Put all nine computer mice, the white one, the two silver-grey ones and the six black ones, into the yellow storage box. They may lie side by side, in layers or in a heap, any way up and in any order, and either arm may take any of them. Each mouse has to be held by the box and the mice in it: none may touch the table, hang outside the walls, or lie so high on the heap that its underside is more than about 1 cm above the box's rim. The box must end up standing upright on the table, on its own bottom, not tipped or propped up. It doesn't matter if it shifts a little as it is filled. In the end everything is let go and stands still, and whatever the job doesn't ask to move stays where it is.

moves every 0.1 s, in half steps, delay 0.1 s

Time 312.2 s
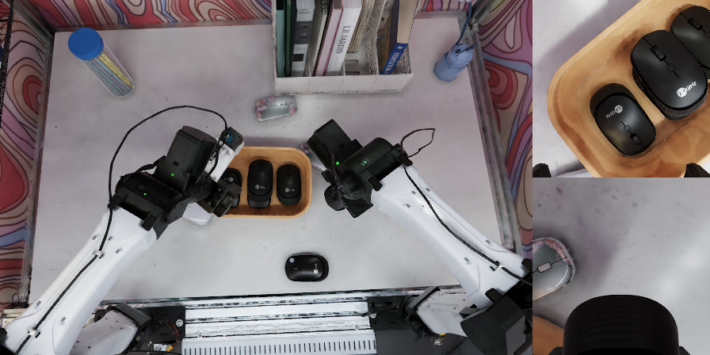C577 R540685284515598509560499420059 L473679291527591530573501431083

R452462489497452495490 L460494464498570501500
R452464489499452496490 L460496464497570499500
R451464492499450496490 L462494465497570499500
R451466492499450496490 L465494468499570498500
R451466494499452496490 L467496472499570498500
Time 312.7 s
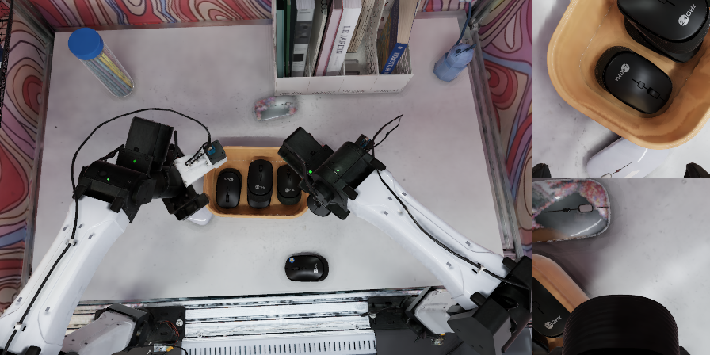C577 R529681283513598512582496443059 L462680288532593517544501410083

R453468495501452494490 L469496475499570498500
R455470494501454494490 L471498474499568498500
R456472496502454496490 L473498474498568497500
R458474499502456496490 L472498473498568497500
R461476499502458496490 L475498473498568497500
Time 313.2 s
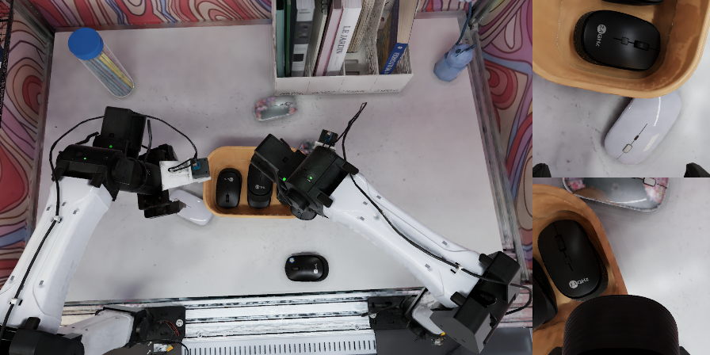C577 R519679281511598514595494469059 L453683287533594504509501400083

R462478501504460495490 L478500471498568497500
R468482502505464497490 L483502471498566497500
R470484506505468497490 L484504469498564497500
R477488508503474498490 L488506472496556498500
R477490513504478499490 L491508472497550499500
